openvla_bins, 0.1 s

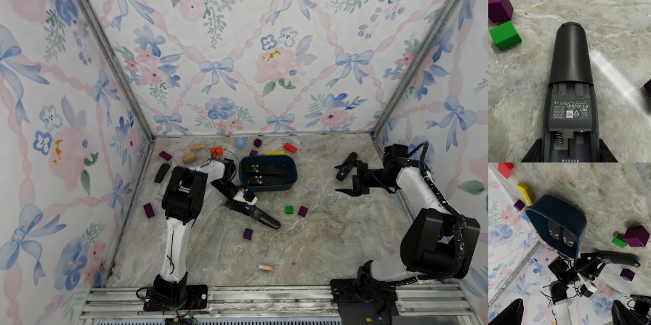R 339 58 831, -69 8 72, 1 100 -9, 69. L 21 188 944, 70 67 25, -55 72 -42, 43. Camera 882, -2 -61 -80

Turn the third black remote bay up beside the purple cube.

128 128 128 128 128 128 186 128 128 128 128 127 128 0
